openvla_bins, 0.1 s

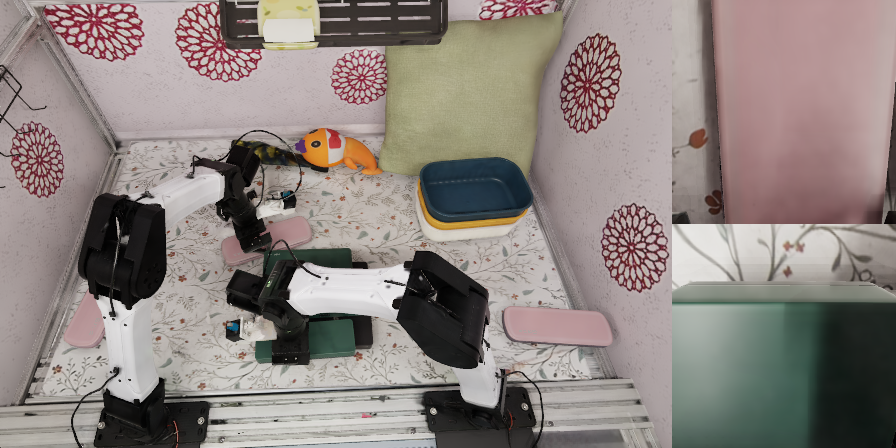R -87 233 806, -4 57 82, -8 -82 57, 78. L -180 21 962, 21 46 86, 35 79 -51, 92. Camera 838, 0 -57 -82

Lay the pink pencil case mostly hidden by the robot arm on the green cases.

131 119 115 128 131 129 231 128 127 127 128 128 128 139
